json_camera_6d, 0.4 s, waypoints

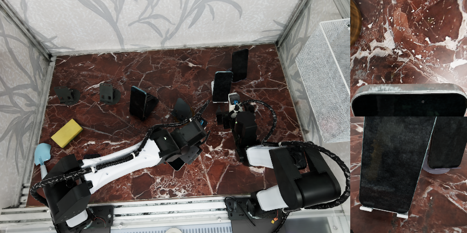R 228 -42 869, -3 -69 73, 97 -18 -14, 91. L 47 107 795, 29 10 95, 72 63 -29, 71. Camera 864, -2 -39 -92
{"right": {"position": [0.228, -0.042, 0.869], "rotation": [-0.228, -0.704, -0.673, 0.973, -0.184, -0.138], "gripper": 0.091}, "left": {"position": [0.047, 0.107, 0.795], "rotation": [0.631, -0.767, -0.114, 0.719, 0.634, -0.285], "gripper": 0.071}}

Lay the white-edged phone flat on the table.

{"right": {"position": [0.228, -0.042, 0.869], "rotation": [-0.228, -0.703, -0.673, 0.973, -0.184, -0.138], "gripper": 0.091}, "left": {"position": [0.026, 0.167, 0.839], "rotation": [0.662, -0.704, 0.258, 0.749, 0.608, -0.262], "gripper": 0.031}}
